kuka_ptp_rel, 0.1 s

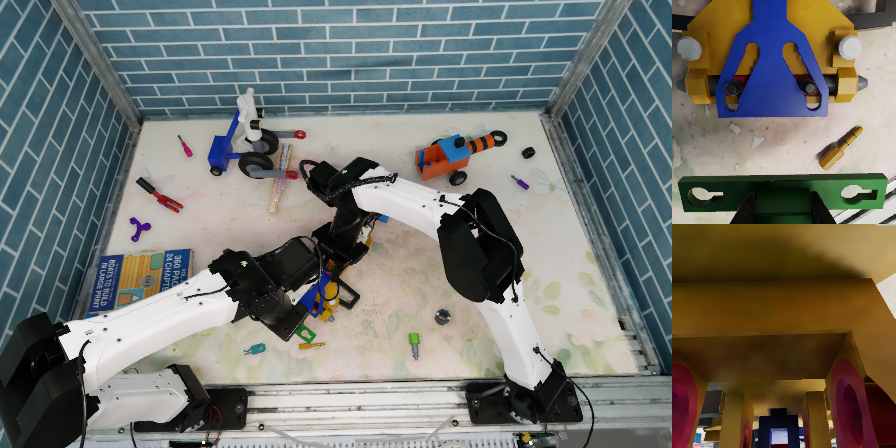R joints 44 131 107 -69 -28 83, 253 49 48, -37 31 -88, -64 -77 0, 30. L joints -51 73 48 -54 -2 -12, 149 127 79, 13 -11 -99, -63 -77 0, 31. Camera -100 31 833, 51 0 -86, -2 -100 -1

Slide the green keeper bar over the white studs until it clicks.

R: PTP_REL {A1 -0.70, A2 0.10, A3 1.97, A4 -2.16, A5 0.06, A6 -0.75}
R: GRIP(29.3)
L: PTP_REL {A1 0.22, A2 1.56, A3 1.36, A4 0.25, A5 0.03, A6 0.22}
L: GRIP(15.7)
